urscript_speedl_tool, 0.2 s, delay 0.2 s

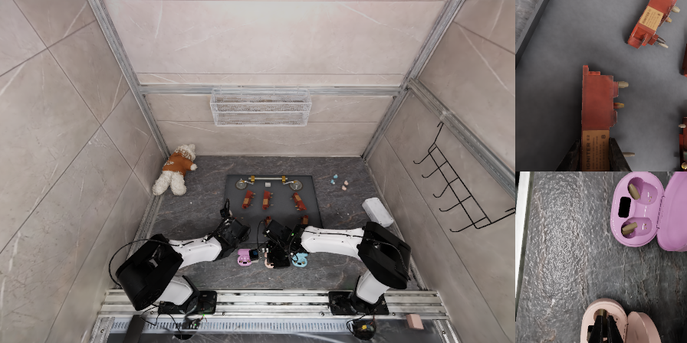R 55 868 260, -37 93 -7, -17 1 99, 4. L -78 867 387, 10 78 62, 90 -33 27, 23. Camera 902, 1 77 64, 100 -1 0

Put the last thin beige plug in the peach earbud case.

speedl(in_tool([0.001, -0.001, -0.006, 0.00, 0.00, 0.00]), a=5) # right
rq_move(203) # right
speedl(in_tool([0.002, 0.000, -0.008, 0.01, -0.01, 0.01]), a=5) # left
rq_move(154) # left
